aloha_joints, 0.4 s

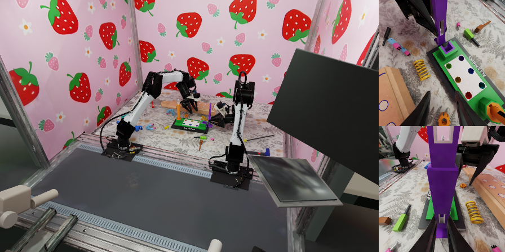R joints 5 114 57 -24 -75 -81, 314 -116 71, -4 97 -25, 100 4 0, 20. L joints -25 143 130 -81 40 97, 379 16 78, -32 -56 -77, -87 50 0, 45. Camera -871 -350 872, 78 25 -58, 30 -95 0
[-0.429, 2.497, 2.270, -1.422, 0.690, 1.698, 0.47, 0.094, 1.995, 0.996, -0.412, -1.308, -1.408, 0.21]

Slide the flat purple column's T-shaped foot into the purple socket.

[-0.429, 2.497, 2.270, -1.422, 0.690, 1.698, 0.47, 0.109, 1.988, 0.981, -0.351, -1.297, -1.356, 0.00]
